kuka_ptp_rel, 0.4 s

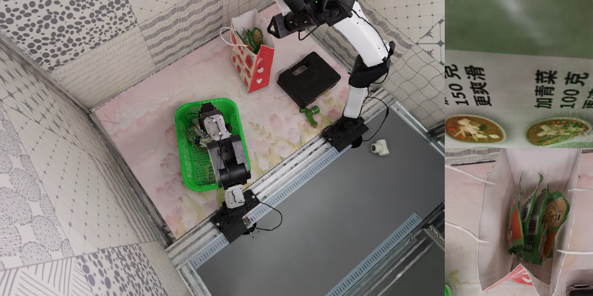R joints 29 109 142 -86 17 30, 395 -136 368, 64 3 -77, -7 -99 -10, 30. L joints -20 103 61 -54 16 -73, 243 166 21, -21 -24 -95, 80 -60 -3, 85. Camera -15 389 1033, 24 -19 -95, -59 -81 1

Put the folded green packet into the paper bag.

R: GRIP(29.8)
L: PTP_REL {A1 0.15, A2 -0.07, A3 -0.09, A4 0.11, A5 0.15, A6 0.14}
L: GRIP(80.6)
